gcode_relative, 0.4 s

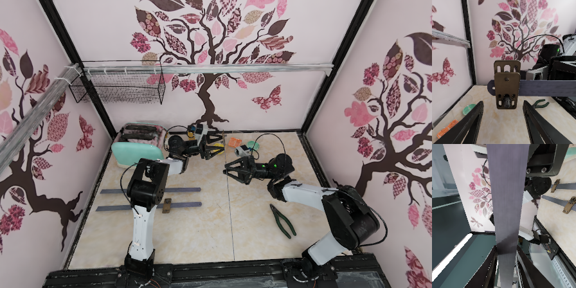R 272 -3 285, -2 99 13, -2 13 -99, 27. L 429 15 252, 3 -99 14, -100 -2 3, 61. Camera -147 64 889, 67 -3 -74, -3 -100 2

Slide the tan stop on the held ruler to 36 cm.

T1 G91 G1 X0.0 Y0.0 Z0.0 A0.0 B0.0 C0.0 S0.0
T2 G91 G1 X-0.1 Y0.5 Z-0.2 A0.0 B0.0 C0.0 S61.2
